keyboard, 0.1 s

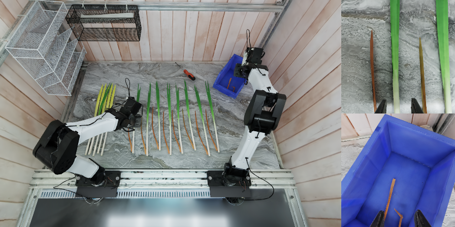R 392 749 682, 12 74 66, 98 1 -19, 31. L -191 850 427, 2 89 45, 100 -1 -3, 28. Camera 895, 0 88 48, 100 -1 0

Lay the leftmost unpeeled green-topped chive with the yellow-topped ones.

R> a18 r11 s13 i3 q5 j1 L> a1 r1
